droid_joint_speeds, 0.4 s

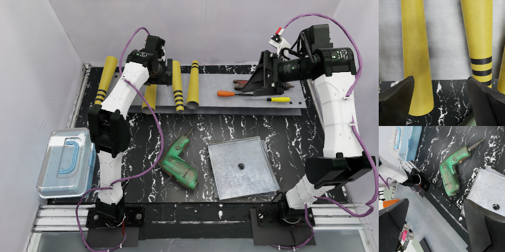R joints 3 94 118 -82 -51 7, 296 -150 368, 30 78 -55, 36 -62 -69, 72. L joints -19 124 123 -55 -9 -12, 494 163 172, 58 -3 -82, -4 -100 0, 71. Camera -174 33 940, 51 1 -86, 0 -100 -1

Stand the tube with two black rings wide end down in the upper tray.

[0.00, 0.00, 0.00, 0.00, 0.00, 0.00, 0.20, -0.22, 0.08, -0.07, 0.28, -0.16, -0.11, 0.21]
